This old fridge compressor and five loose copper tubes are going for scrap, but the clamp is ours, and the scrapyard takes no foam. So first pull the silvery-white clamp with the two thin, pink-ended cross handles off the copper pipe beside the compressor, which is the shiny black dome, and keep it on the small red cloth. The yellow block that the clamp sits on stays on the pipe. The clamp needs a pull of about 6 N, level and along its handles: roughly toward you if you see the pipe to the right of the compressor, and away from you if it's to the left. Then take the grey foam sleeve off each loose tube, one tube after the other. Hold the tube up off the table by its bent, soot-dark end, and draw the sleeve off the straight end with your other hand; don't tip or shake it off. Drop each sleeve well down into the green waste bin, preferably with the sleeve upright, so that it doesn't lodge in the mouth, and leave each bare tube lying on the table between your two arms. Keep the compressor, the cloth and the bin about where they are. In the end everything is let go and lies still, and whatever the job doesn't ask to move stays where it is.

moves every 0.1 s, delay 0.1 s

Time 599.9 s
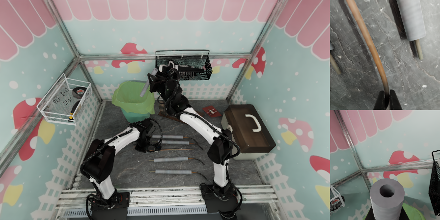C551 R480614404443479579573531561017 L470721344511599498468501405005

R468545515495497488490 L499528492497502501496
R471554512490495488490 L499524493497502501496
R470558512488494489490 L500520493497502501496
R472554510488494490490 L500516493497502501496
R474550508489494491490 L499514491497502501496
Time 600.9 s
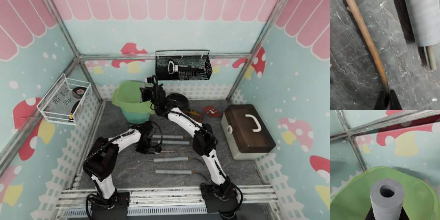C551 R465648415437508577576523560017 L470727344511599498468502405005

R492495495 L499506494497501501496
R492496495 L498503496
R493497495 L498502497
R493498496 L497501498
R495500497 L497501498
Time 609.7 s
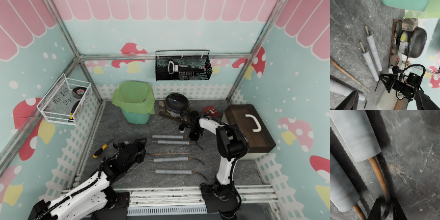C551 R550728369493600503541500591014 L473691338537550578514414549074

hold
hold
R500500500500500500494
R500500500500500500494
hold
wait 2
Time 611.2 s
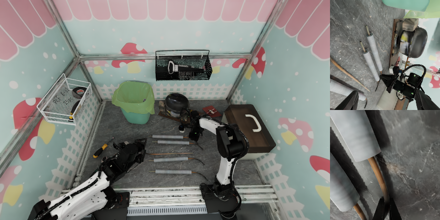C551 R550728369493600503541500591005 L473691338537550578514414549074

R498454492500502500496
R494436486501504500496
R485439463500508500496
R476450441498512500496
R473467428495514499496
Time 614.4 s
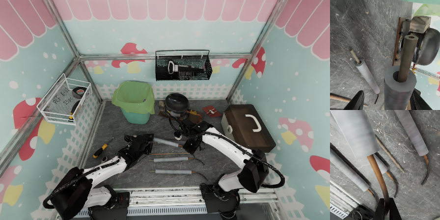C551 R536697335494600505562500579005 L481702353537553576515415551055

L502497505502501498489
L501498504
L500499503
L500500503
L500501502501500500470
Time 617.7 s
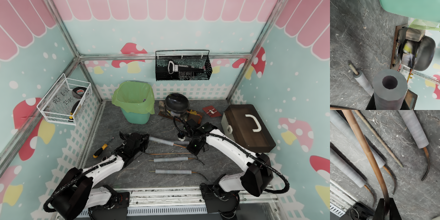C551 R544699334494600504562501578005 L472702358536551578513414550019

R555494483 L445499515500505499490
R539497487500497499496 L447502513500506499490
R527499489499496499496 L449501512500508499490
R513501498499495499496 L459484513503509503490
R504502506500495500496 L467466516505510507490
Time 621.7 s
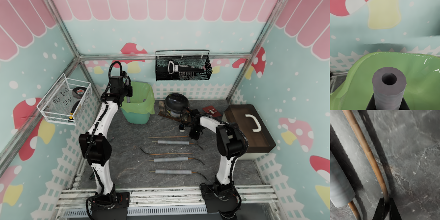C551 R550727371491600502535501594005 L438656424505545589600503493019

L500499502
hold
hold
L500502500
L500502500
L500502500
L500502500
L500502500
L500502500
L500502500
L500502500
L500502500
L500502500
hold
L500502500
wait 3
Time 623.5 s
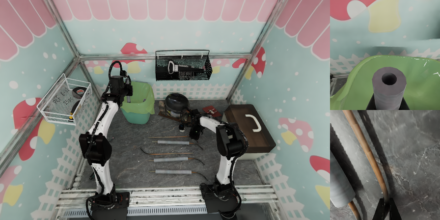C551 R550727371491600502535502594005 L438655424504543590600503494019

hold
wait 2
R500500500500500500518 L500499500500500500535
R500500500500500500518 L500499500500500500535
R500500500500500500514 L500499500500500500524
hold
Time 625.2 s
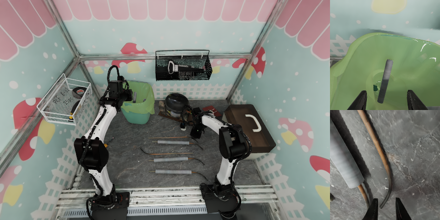C551 R552719368490599503542502591022 L438659411505551586599488501052

R531495455498534497505 L513490412494488461500
R528509463498532497500 L518510416490488460500
R518518481501523497500 L529530422487489459508
R510523496504516498500 L535537427487489459508
R503521507506509498500 L539542433488489460509
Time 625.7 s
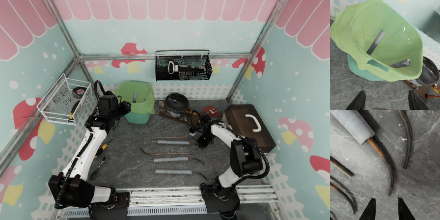C551 R562721351494600499571505570027 L445661375516555582581445521059

R501518512506505499500 L540541439490488461505
R501515513505503499500 L540539445492487462508
R501513510504502498500 L539538449493485462506
R501507508504502498500 L534534454494484464507
R501502507504502498500 L530531459495483466500
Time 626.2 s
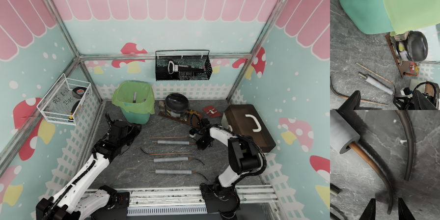C551 R562728353493600503573503568027 L463679352532558575552423537070

R502499506503501498500 L522523469496484470505
R502499504503501498500 L517519476497484474500
R502499503 L509511485499486480500
R502499503 L505507490500489484500
R502498503 L499501497501491489500
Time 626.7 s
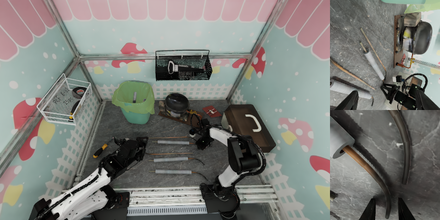C551 R562728354494600504574502567027 L474690338539554575523416549075

R501498502 L496498500502493493500
R500498501 L495498501502495496500
R499498501 L495500500502497498500
R499498501 L495501499
R499498500 L496502498
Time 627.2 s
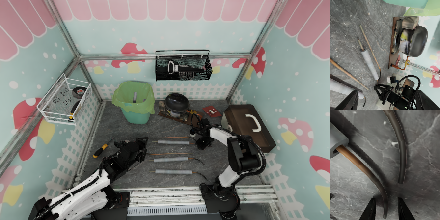C551 R563728354495600505575500566027 L474690339538551577514414550075

R499498500 L496502498
R499498500 L498501499
R499498500
hold
hold
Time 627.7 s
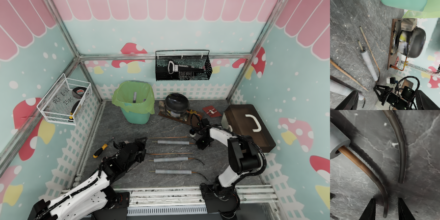C551 R563728355495600506575500567027 L473690338537550578513414549075

hold
hold
R500500500499500500485
R500500500499500500485
R500500500499500500491
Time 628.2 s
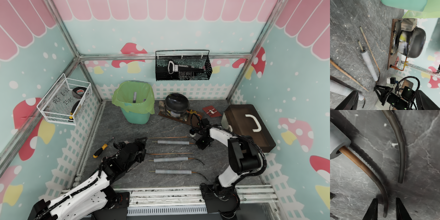C551 R563728355495600506575499567018 L473690338537550578513414549075

hold
hold
hold
R500500501500500501494
R500500501500500501494
hold
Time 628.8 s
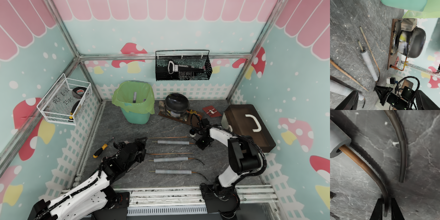C551 R563728354495600506575500567008 L473690338537550578513414549075

hold
hold
hold
R499500501500500500494
R499500501500500500494
hold
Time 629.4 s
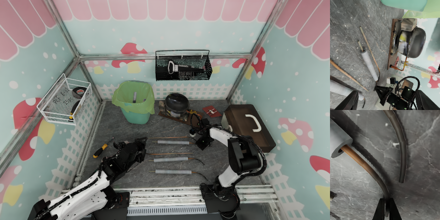C551 R563728354495600506575500567005 L473690338537550578513414549075

hold
hold
R500490499
R501479499
R496457494500501500496
R491440487501503500496
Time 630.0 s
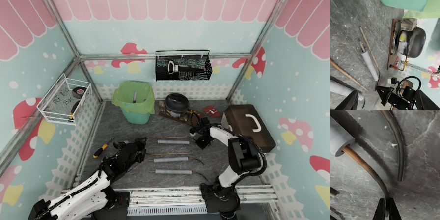C551 R562725355495600505575500567005 L473690338537550578513414549075

R474438470501507500496
R460448454499511500496
R455464443496515499496
R460473445495518498496
R470477458497520497496
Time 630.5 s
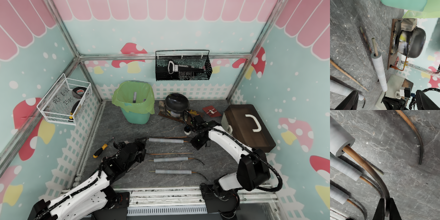C551 R547705343493600507576501565005 L473690338537550578513414549075

R476478468500520498496
R485483479501517498496
R491486486502514499496
R498490494503511499496
R501492499503508499496
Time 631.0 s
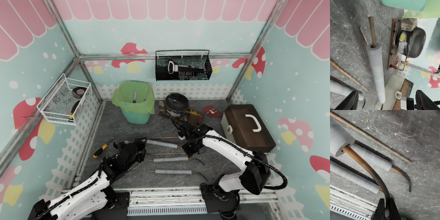C551 R537699332496600503585502553005 L473690338537550578513414549075

R503494502504505500496
R502494503504503500496
R502494503504502500496
R502494503504501500496
R501495503504501500496
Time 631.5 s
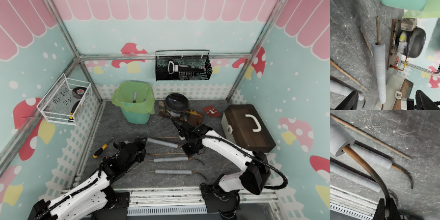C551 R537699331497600504587501548005 L473690338537550578513414549075

R500496502503500500496
R500498501
hold
hold
hold
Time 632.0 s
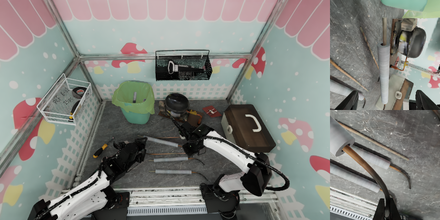C551 R538698332497600507588500548005 L473690338537550578513414549075

hold
L504506508
L507512515
L514520529
L518523539501499497500
L518518541503499496490
L519508539505500494490
L516496532507500493487
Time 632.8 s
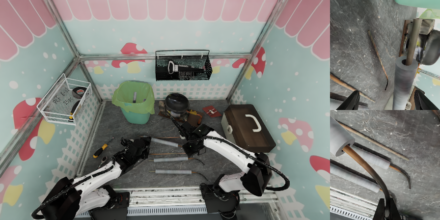C551 R538698332497600507588499548005 L478704347535557575517418554069

L514491527507500494493
R498500499 L510485521507500494478
R498500500 L507483516506499495481
L504484513505499496490
R498500501 L503488511504499497500
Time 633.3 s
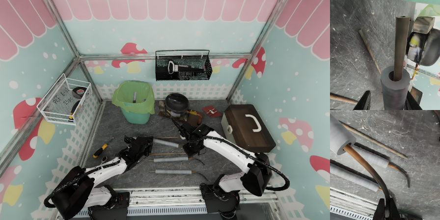C551 R538698331498600506588498548005 L481705352537553576515416552041

L503488511504499497500
L503488511504499497500
L502490509503499498469
L501493506502499499469
L500497502501500500484
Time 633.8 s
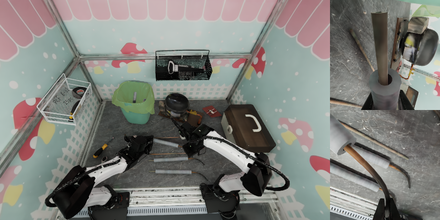C551 R538698332497600507588499548005 L481703354538550578513414550024

L500499501500500500490
L500499501500500500491
L500499501500500500491
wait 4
R513501496 L488500503
R525500493 L475501506
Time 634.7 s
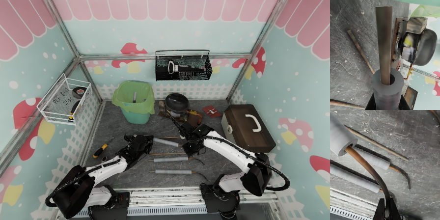C551 R538697332497600507588499548005 L481702355538550578513414549020

R546500486 L456501511
R562501479 L445502510
R562503476498498499496 L440506507
R556504476496497498496 L441509504498504500490
R540506480496496498496 L444511502497506500490
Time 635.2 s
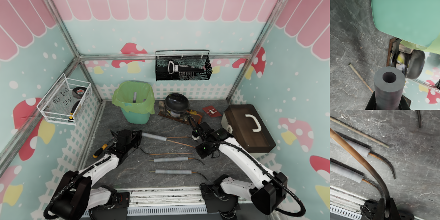C551 R556695329495599511589499545005 L460700364533548581509413548020

R528507484495495497496 L447511501497508500490
R513510491495494498496 L456500501499510503490
R503512498496495499496 L464487505500510505490
R495516508496495499496 L484456506505511511490
R490519517497495500496 L498436504508510516490
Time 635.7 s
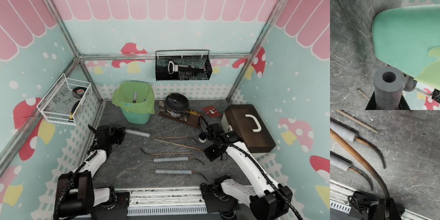C551 R565696326496600509587499549005 L434697369530548582511412547020

R485523528498494501496 L507426499509509520490
R481524535500492502496 L508421497509507521490
R478524539502491503496 L505425497507504523490
R477523541503491503496 L502431498505502523490
R477520541503492503496 L501435500505501524490
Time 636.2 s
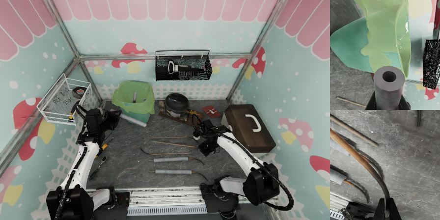C551 R559706337497600503582501557005 L434656375527536589539411524020

R478517540504492503496 L500436503505500525490
R480516534504493503496 L499441512506500527490
R483516528503494503496 L498443519506500528490
R486517522502496503496 L498448531508500531490
R488517517501497503496 L498450541510500533490
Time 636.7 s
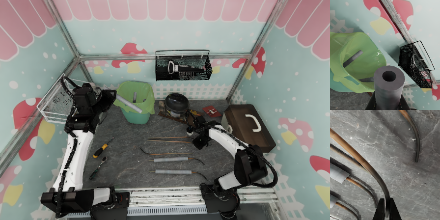C551 R554712348496600504577501564005 L434625381519526595562422509020

R490517513501498502496 L499464556512500534490
R491517510501498502496 L499475568513500535490
R493519507 L503497573510501536490
R494521504 L508509574509503536490
R496524500 L515532553503504532490
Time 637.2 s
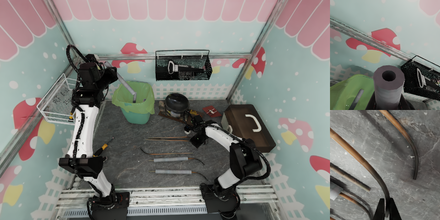C551 R551717353494600507575500566005 L433610407513515598588453496020

R497526497 L519547533497504528490
R497525496 L522558515492504524490
R497524496 L523561510491504521490
R497520497 L522566508490503519490
R497518497 L521565506490502518490
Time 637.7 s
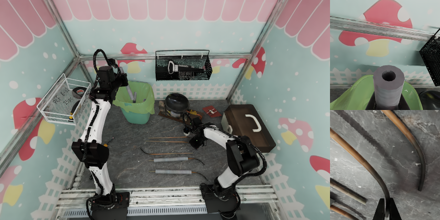C551 R551723354494600507575500566005 L439632419513528595598482492020

R497514496 L519554504492502516490
R498511495 L517546504493502514490
R498510493 L512537504495501511490
R499509493497500501496 L509534505495500508490
R499509492497500500496 L506528504496500506490
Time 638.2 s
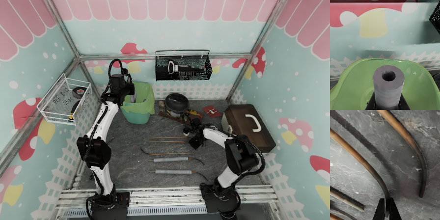C551 R551725355493599508575500566005 L445649420511540591599498489020

R499509492497500500496 L505521503497500504490
R499508493497500500496 L505516501498500502490
R499505496 L505514501
R501503498 L505514500
R501501498 L505512500
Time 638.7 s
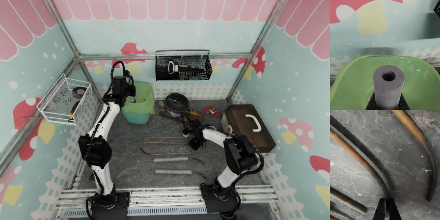C551 R550727353492600506575502567005 L445653421510542590599501489020

R502501499 L503506500
R502501499 L501502501
R502501499
hold
L500502500
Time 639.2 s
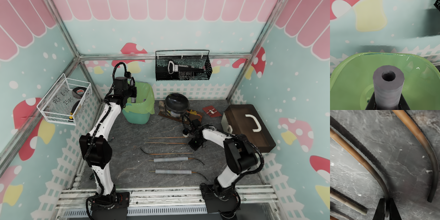C551 R550727353492600506575502567005 L446655421510543590599501489020

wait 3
R501500500500500500518 L500501500499499500534
R500500500500500500518 L500501500499499500534
R500500500500500500514 L500501500499500500522
hold
L501498499
